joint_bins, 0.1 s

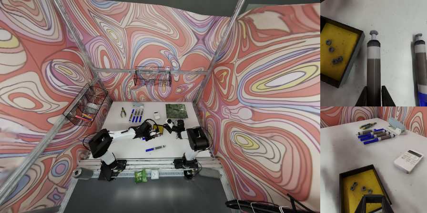R joints 8 95 25 41 -50 -22, 323 -131 90, 45 83 -32, 87 -49 -3, 24. L joints -49 95 52 -16 13 25, 221 -18 67, 15 -54 -83, -97 -22 -3, 18. Camera -135 -55 921, 66 -3 -75, -2 -100 3

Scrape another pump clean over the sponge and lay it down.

128 128 128 128 128 128 0 141 139 143 116 138 156 0
